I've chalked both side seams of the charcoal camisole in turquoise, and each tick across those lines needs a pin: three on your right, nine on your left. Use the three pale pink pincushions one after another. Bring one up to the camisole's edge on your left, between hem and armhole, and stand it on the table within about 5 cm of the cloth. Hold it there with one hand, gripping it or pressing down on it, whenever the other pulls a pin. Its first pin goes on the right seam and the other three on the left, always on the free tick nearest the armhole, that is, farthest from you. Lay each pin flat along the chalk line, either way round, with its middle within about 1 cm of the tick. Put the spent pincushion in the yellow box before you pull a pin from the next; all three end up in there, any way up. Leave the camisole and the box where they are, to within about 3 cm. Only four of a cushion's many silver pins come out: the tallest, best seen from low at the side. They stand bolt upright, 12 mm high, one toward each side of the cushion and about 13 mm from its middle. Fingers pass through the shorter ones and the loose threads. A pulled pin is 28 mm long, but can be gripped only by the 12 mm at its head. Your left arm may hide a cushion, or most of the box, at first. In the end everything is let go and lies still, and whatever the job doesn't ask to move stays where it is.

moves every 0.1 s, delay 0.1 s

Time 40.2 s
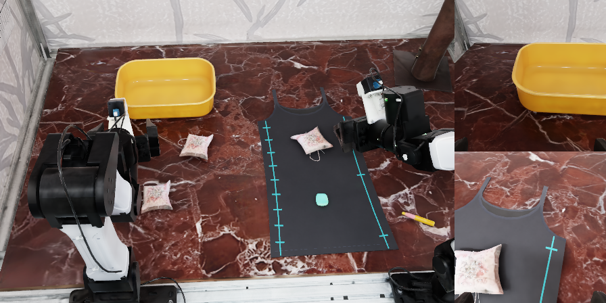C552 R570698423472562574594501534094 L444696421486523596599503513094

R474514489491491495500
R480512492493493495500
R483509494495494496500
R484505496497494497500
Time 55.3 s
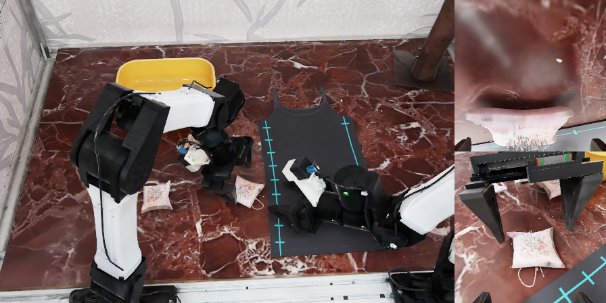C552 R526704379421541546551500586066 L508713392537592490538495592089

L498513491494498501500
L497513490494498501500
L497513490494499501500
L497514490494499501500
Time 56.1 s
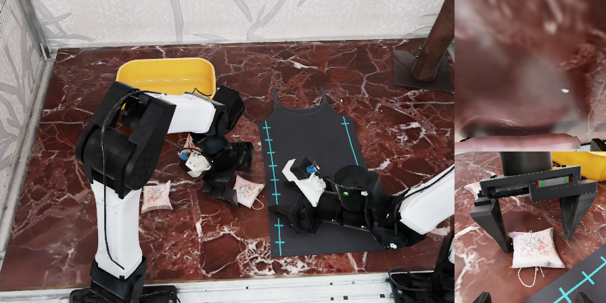C552 R526704379421541546551500586066 L509717392538592490538494592089

L496505490493499502500
L495505490493499502500
L496505489494499502500
L497502492495499501500
L498501494497499501500
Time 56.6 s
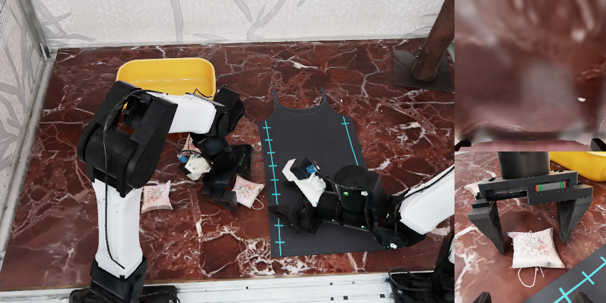C552 R526704379421541546551500586066 L508718390537592487537498593089

L499501496
L499501498
hold
hold
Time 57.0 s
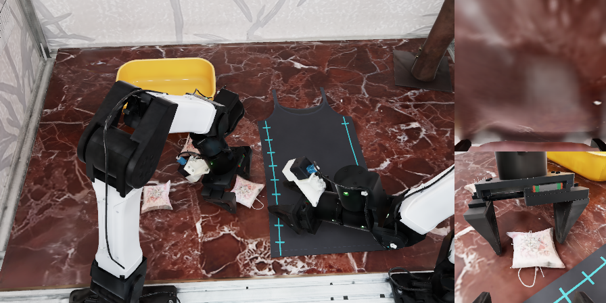C552 R526704379421541546551500586066 L508718389537592486537500593089

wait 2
R499502501500500500491 L500500500500501500460
R497504502500500500491 L500500500500501500460
R493507505500500500477 L500500500500500500473
R489510506500500501482 L500499500500501500479
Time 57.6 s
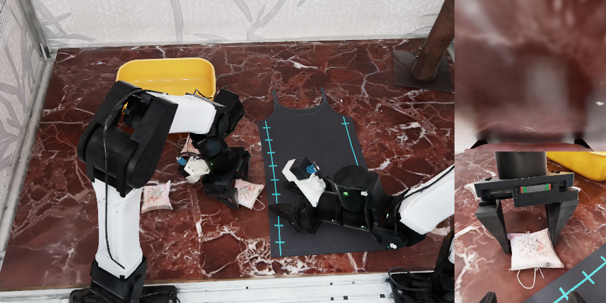C552 R526705379422542546551500586053 L508719389537592485537500593064

R488506507501500502491 L500499500500500500479
R486498508502500504481 L500499500500500500479
R485493509503500505481
R485494509502500504490
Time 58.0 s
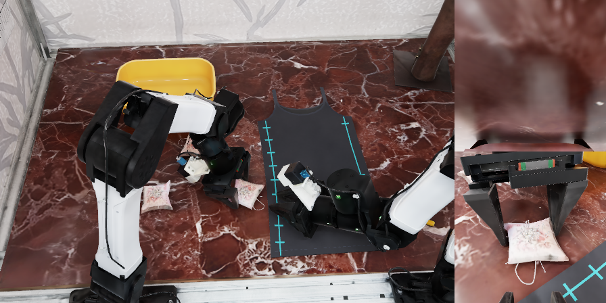C552 R525709380423544545550500586026 L508719389537592485537500593064

R487498508502500503500
R490498506501500503500
R490500506501500503491 L500500500501500502490
R489499507501500503491 L500500500502500504490
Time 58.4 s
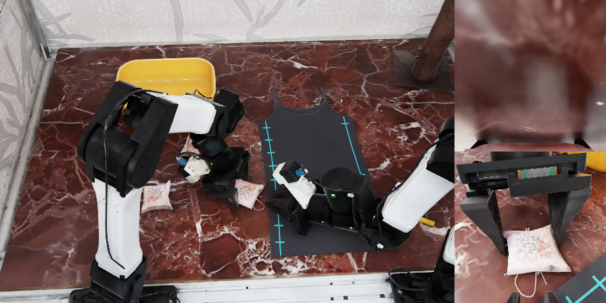C552 R523710381422543546550500586019 L508719389537592485537500593064

R490498507 L499500501502500504490
R492496506 L499500501501500503490
R494496504 L498500502
R494497503 L498500502
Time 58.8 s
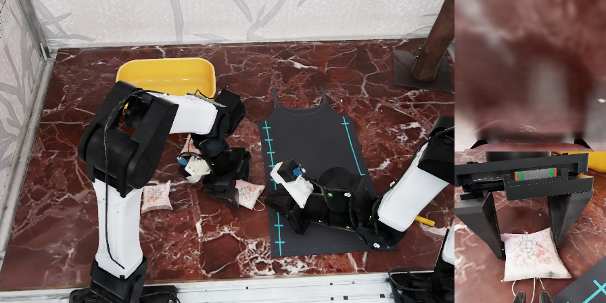C552 R522710382422543546551500586013 L508719389536592485537500593064

R494497503 L498500502
R494498503 L499500502
R495498502 L499500503
R497498501 L499500503
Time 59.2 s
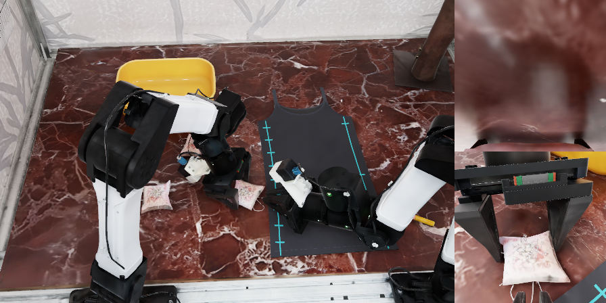C552 R521710383422542546551500586013 L508718389535593485537501593064

R499499500 L500500503
R499499500 L500500502
L501500502
L501500502
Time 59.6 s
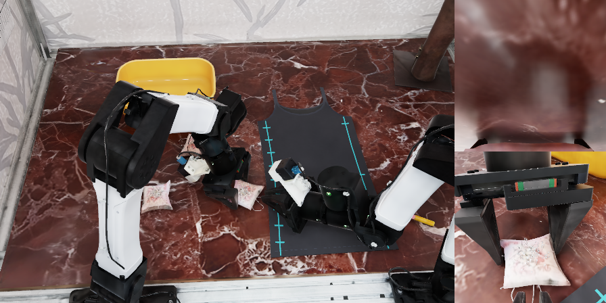C552 R520709383421541546550500586013 L507718389534593485537501593064

L501500502
L501500502
R498502502
R495502505
R493503506
R493503506
R495504504
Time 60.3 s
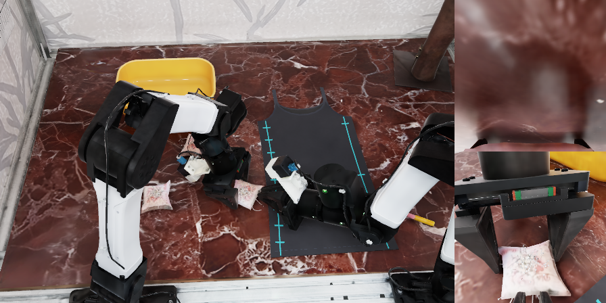C552 R518709385421540546551501586013 L507718389534593486537501593064

R495504504
R495504504
R496504503
R498504502
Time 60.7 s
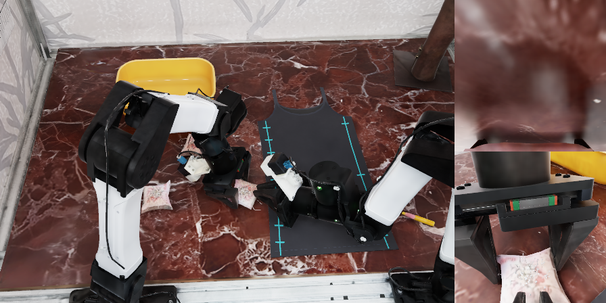C552 R516709386421539546551501586013 L508719389534593486537501593064

R501505500
R502506499500500497500
R502506499500500497500
R502505499
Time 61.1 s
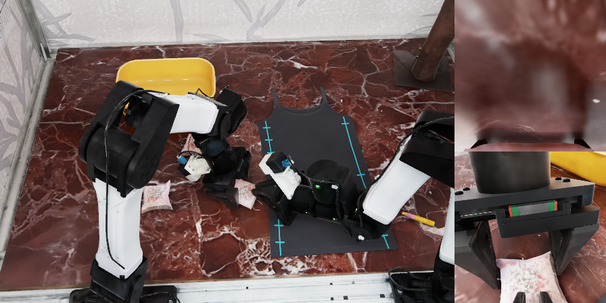C552 R516709387420539546551501586013 L508719389534593486537500593064

R502505499
R501503500
hold
hold
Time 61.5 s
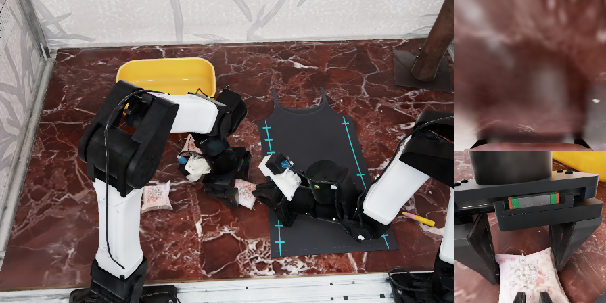C552 R516710387421541546550500586013 L508719389534593486537500593064

hold
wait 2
R497501502
R495501504
R493502505
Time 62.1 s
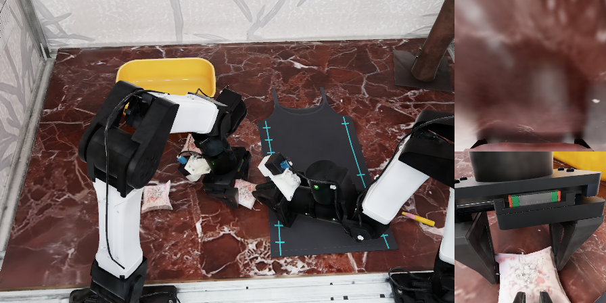C552 R516711387421541546550500586013 L508719389534593486537500593064

R493501506
R493501505
R493501506
R496500504
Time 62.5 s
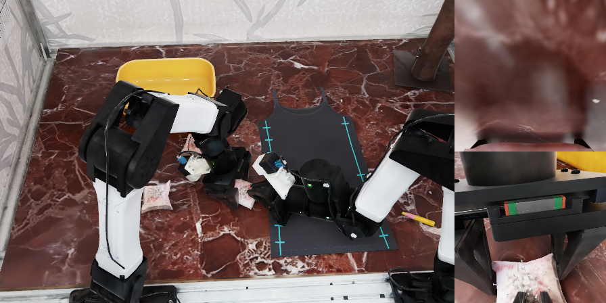C552 R513712388421541546550500586013 L508719389534593486537500593064

R498500503
hold
hold
hold
R501500501500500500488
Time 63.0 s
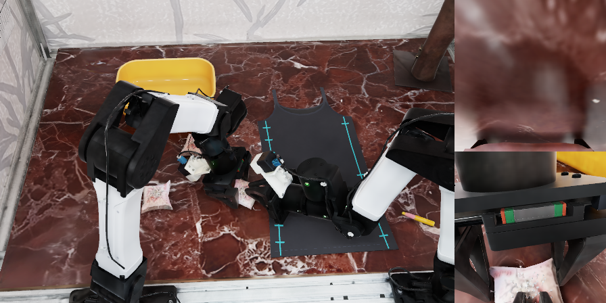C552 R512712389421541546550500586013 L508719389534593486537500593064

R501500501500500500488
hold
hold
hold
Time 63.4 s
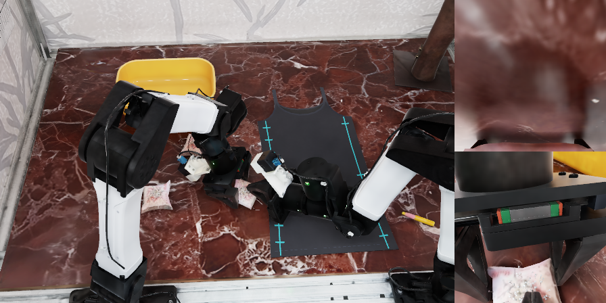C552 R512712389422541546551500586001 L508719389534593486537500593064

hold
R500496500
R500492499
R502485499
R503477498
R512475497498501500500
R521477497497502499500
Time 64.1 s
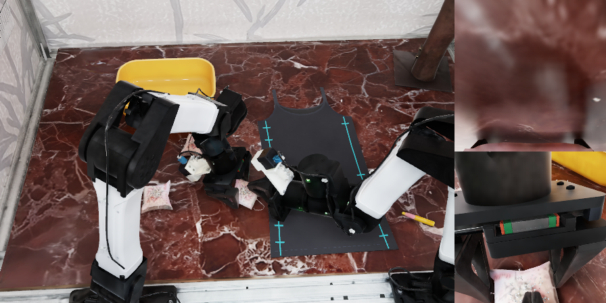C552 R513708389422541546551500586001 L508718389534593486537500593064

R531489506491506495500
R538501514485508492500
R531509512485507492500
R528511514483508491500
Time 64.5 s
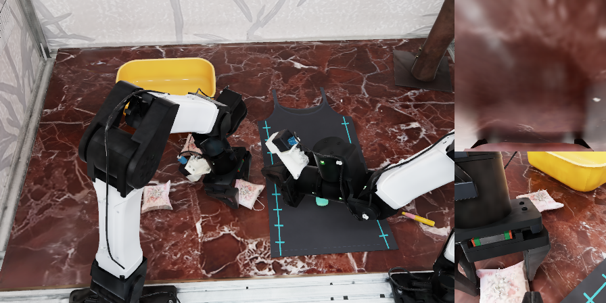C552 R522702394426545550557502582001 L508718389534593486537500593064

R526508516482508492500
R520502513485507494500
R524500516484509495500
R526502516482509493500
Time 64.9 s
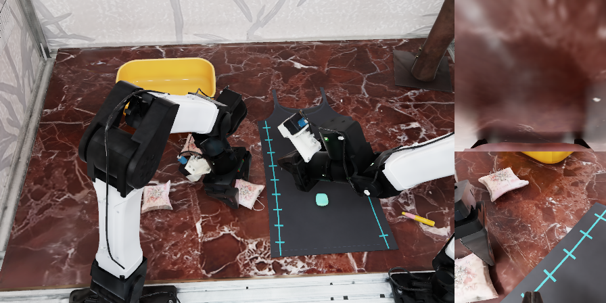C552 R530704402436558550566508575001 L508718389534593486537500593064

R521501512484507495500
R525500515484509494500
R527504514482509493500
R521504510484507494500
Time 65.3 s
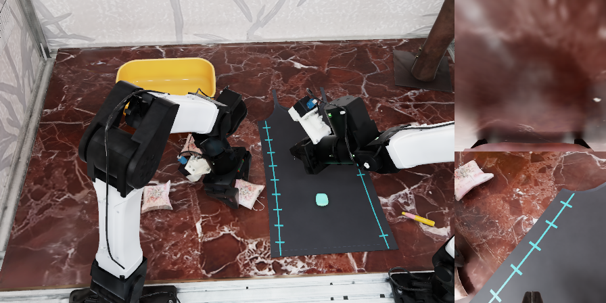C552 R537704410444568547573514566001 L508718389534593486537500593064

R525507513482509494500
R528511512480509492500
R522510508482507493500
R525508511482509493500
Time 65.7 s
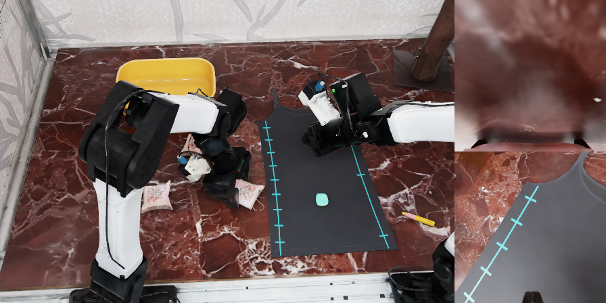C552 R545703418454577543581517556001 L508718389534593486537500593064

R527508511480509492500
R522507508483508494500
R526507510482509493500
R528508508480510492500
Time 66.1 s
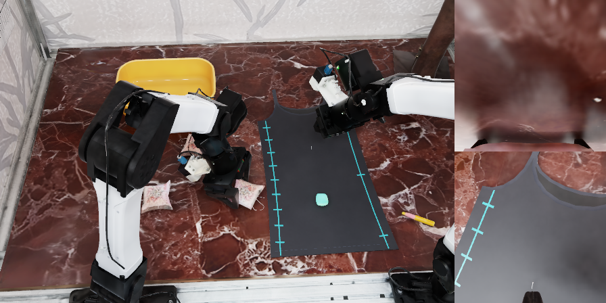C552 R552704426463585536587519545000 L508718389534593486537500593064

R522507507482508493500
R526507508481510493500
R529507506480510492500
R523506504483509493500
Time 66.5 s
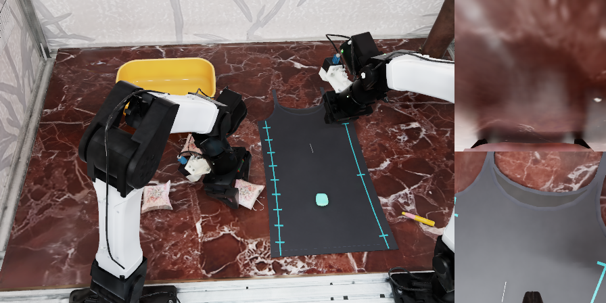C552 R559705434470592527592519535000 L508718389534593486537500593064

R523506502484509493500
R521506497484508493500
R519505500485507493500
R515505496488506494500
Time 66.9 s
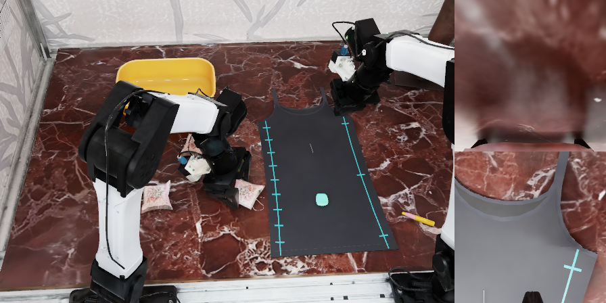C552 R565705440477595518595518525000 L508718389534593486537500593064

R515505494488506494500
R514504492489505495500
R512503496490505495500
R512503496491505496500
